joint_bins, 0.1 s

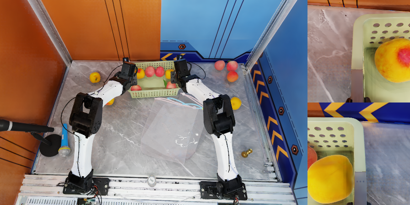R joints 20 137 107 -15 11 10, 597 -118 79, 74 6 -67, 10 -100 1, 11. L joints -19 129 96 -12 -18 -17, 573 164 79, 73 8 -67, 10 -100 -1, 11. Camera -99 -11 933, 51 3 -86, 3 -100 -1

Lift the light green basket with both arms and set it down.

128 127 136 116 129 129 0 128 126 134 116 128 126 0
